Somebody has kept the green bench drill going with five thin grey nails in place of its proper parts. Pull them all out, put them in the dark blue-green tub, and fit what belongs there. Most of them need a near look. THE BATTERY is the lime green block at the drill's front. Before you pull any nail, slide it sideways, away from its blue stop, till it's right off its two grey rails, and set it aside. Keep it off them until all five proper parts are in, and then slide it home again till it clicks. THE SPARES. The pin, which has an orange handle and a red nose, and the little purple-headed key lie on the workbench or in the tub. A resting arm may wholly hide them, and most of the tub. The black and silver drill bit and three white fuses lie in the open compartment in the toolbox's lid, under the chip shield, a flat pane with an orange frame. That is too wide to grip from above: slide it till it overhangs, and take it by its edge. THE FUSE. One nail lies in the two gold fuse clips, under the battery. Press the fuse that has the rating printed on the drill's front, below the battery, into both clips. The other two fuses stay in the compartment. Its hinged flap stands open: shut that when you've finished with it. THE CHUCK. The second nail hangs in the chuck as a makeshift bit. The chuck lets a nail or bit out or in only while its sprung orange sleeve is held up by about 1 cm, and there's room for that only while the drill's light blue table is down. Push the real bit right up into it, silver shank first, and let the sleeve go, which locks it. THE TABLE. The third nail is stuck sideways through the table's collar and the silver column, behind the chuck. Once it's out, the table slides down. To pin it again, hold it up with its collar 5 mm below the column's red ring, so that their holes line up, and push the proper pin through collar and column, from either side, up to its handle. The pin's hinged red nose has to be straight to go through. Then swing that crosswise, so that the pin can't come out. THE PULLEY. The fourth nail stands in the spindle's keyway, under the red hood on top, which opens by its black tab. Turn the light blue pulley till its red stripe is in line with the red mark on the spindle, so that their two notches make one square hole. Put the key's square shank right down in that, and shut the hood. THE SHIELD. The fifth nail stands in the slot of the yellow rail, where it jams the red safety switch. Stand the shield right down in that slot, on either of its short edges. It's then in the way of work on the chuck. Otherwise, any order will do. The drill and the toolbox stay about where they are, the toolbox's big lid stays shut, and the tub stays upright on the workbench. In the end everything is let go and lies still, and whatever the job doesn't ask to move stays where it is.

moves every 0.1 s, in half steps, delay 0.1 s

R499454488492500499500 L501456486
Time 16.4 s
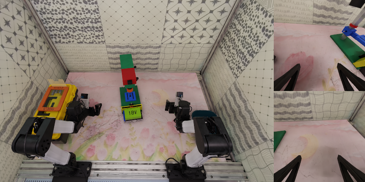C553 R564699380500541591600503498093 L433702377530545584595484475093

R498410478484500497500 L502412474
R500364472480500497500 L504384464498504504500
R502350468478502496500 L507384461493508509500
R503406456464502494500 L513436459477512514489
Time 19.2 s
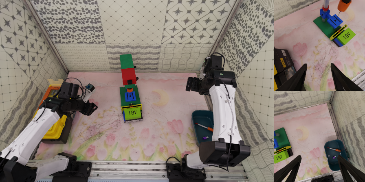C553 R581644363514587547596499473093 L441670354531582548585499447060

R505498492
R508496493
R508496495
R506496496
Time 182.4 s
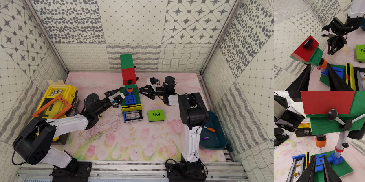C553 R508677385401507511511504599019 L485659372574503567546570445041

R514406501504514478500 L507488489518506535500
R512394499506516478500 L509490489518506535500
R510400495506514478500 L509494491516506535500
R503400492506514476500 L507492491516506535494
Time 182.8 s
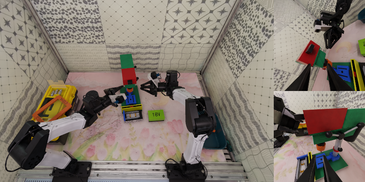C553 R510664385403517516517505598019 L486655371575507566535581453041

R497400488504514476500 L508488493518506535494
R493404486504514476500 L506488494516506533500
R491406483504512478500 L506490496516504531500
R485412481507510479500 L506494496514504529500
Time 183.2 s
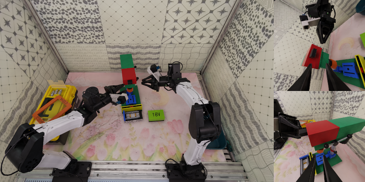C553 R511653384406527522524505597019 L486651372575510566523589461035

R487420483507508481500 L506498494512504527500
R489428485507508485500 L504498494510504523500
R491434487509508487500 L504498494507502520500
R491438487511506489500 L502496494505502516500
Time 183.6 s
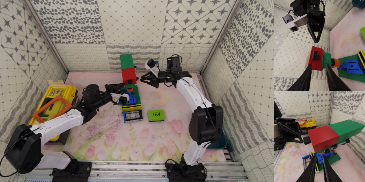C553 R510647383409535523527507596019 L487649372575514565513593466035

R493440488514504493500 L502498494503502512500
R493444490518502495500 L502494494507502514500
R493448492518502499500 L504490496509502517500
R494448494520500499500 L504484496511504519500
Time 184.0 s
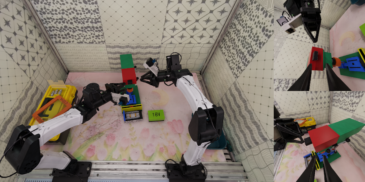C553 R510646382411539524529508595019 L487649372574516565508595468035

R492446495520500501500 L504480496513504521500
R492446495520500501500 L502488496511504519500
R494450494520500501500 L502498494507502516500
R496462498516500501500 L501504492503502510500
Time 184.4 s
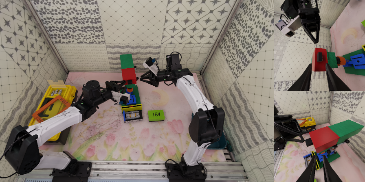C553 R509642381411538525529504596019 L487645373574517566501597475035

R498482504510500501500 L501504492500502506500
R498498506 L501502492
R498508506 L501500492
R498510504 L502500494
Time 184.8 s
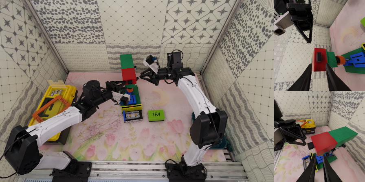C553 R509638381411536528529499596019 L488646372574518565499597475035

R500510504
R500510502
R500512502
R500512502
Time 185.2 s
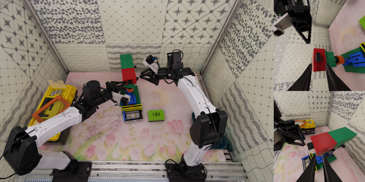C553 R509638381411536528529498596019 L488646372574519565498597475035

R500510502
R500510502
R500510502
R500510502
R500508500
R500506500
hold
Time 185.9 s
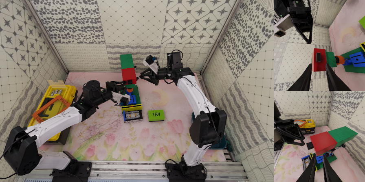C553 R509639382411536527529499596019 L488646372574519565498597475035

hold
L511502513
L524504524
L535508536
L541524543496498502500
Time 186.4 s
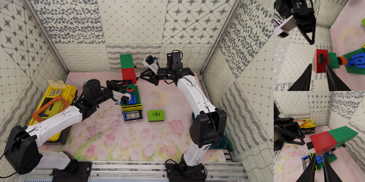C553 R509639382411536527529499596019 L490643374574517565499597477035

L528528532496498502500
L515522519
L505514510
L503512508
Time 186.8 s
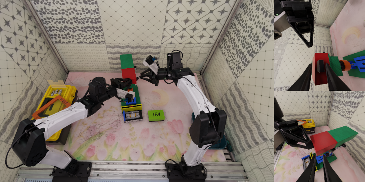C553 R509639382411536527529499596019 L493645377574518565498597476035

L505496508494498500500
L505480508488498501500
L501466510475494492500
L497468512463492485500
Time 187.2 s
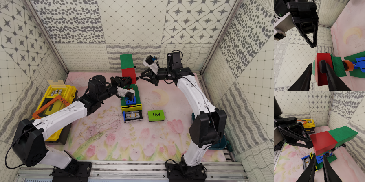C553 R509639382411536527529499596019 L494640377574518565499597474035

L495480514452490479500
L495488518446488476500
L497496520444488474500
L496502524442488474500
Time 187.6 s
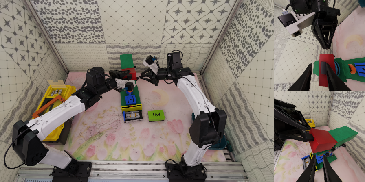C553 R509639382411536527529499596019 L494631379573520565513590458035

L492504529442486474500
L490502531444486472500
L490506533446488470500
L490508533446488470500
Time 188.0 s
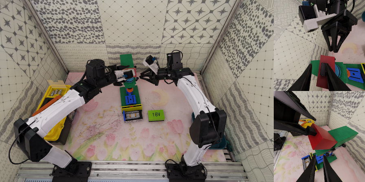C553 R509639382411536527529499596019 L493626382572524565528575441035

L490510537446488468500
L491508539448488468500
L491510541448488466500
L493514541448488466500
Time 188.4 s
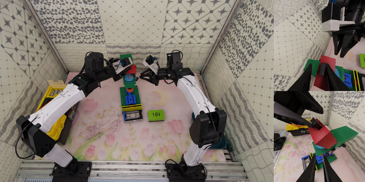C553 R509639382411536527529499596019 L493622387572525565544556430035

L493516543448486466500
L493516543448486466500
L491518545447486464500
L489518547449486463500
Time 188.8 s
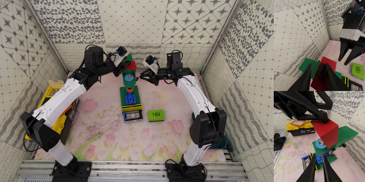C553 R509639382411536527529499596019 L492619392572525565557532424035

L489520547449488463500
L489522549449488463500
L489524549449488463500
L489526549450486465500
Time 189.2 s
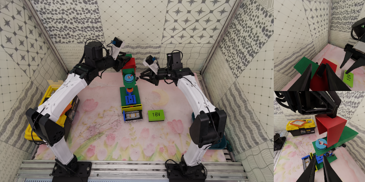C553 R509639382411536527529499596019 L491618398573524564565505424035

L489530551450486465500
L489532551450486465500
L487534551450488465500
L487536551450488465500
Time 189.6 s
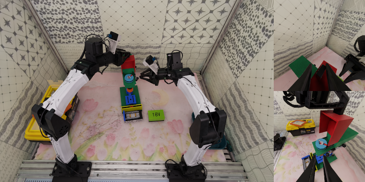C553 R509639382411536527529499596019 L491617404573524564569478431035

L487538549452488467500
L487540545454488471500
L489540539460490477500
L490540529471494486500
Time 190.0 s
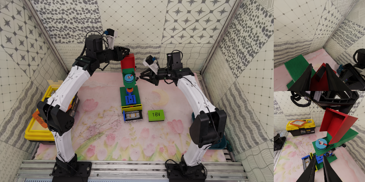C553 R509639382411536527529499596019 L490617409573524564567456440035

L491540521479496493500
L493542517484498497500
L493542517486498501500
L497536510492502507500
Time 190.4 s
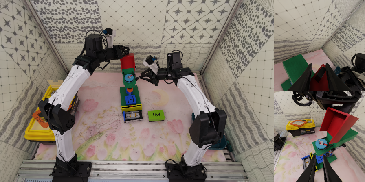C553 R509639382411536527529499596019 L490617410573523565566451443035

L500532504501504512500
L502526498505506518500
L502522494509508521500
L502522494507506520500
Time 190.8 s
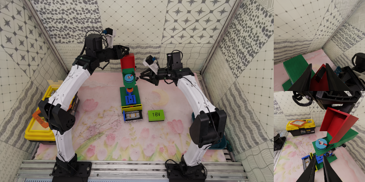C553 R509639382411536527529499596019 L490617410573523564567455441035

L502524496503506516500
L500524498499504512500
L500524498497502510500
L502524498497502508500
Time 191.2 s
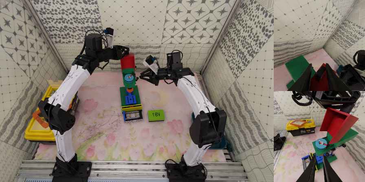C553 R509639382411536527529499596019 L490617409573525564568459439035

L502522500496502506500
L500518502
L500516502
L502514502
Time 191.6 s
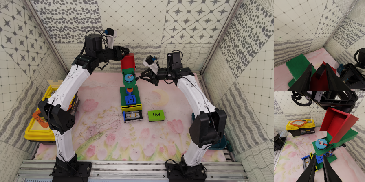C553 R509639382411536527529499596019 L490618409573526564568461438035

L502514502
L502514502
L500514502
L500514502
L502514502
L502512502
L502512502
L500512502
L502512502
L502512502
L502512500
L500512502
L500512502
R490504501500512502511 L502512502
R480508503500522504511 L502510500
